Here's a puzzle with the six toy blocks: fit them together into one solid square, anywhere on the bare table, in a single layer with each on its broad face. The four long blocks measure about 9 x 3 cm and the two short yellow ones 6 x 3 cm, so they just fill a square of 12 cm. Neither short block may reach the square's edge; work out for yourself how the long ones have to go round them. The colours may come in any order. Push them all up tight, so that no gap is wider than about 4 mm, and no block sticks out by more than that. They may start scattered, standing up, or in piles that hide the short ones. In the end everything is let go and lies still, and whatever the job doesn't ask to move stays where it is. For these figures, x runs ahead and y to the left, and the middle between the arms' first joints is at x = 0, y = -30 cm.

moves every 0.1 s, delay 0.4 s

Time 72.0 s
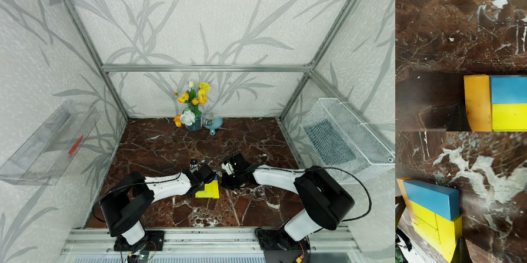C550 R529695319438578501578562495000 L494696325499591542600502498000

R495466488511503493500 L481456494494501499512
R493473478516506486500 L466449489487501498538
R493483471518509480500 L453450480480502499529
R499495471519514477500 L440457470473504500536
R504503473521518475500 L435464462469506500521
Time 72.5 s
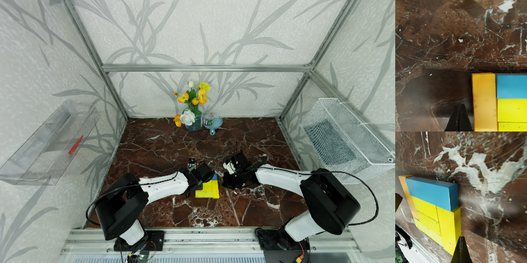C550 R530691318440580502580560495000 L491691325497591541600504499007

R508509481521519476500 L441482459469507500511
R509510487522519478500 L448496459471508499500
R510513501517517485500 L471508466478509497500
R511514509513514492500 L489514476486509496500
R511507514509511497500 L501512482492508496500
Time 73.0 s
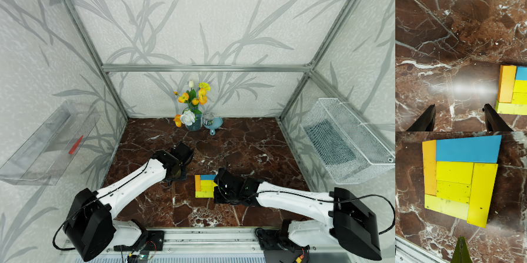C550 R522685302458589520591541507000 L471672323496597522600502505059

R509503512506508499500 L504509487495505496500
R509503509504505499500 L505504492497504496500
R509503507503504499500 L504503493498503496500
R509504506503503498500 L504503493498502497500
R509504506503503498500 L504503493498502497500
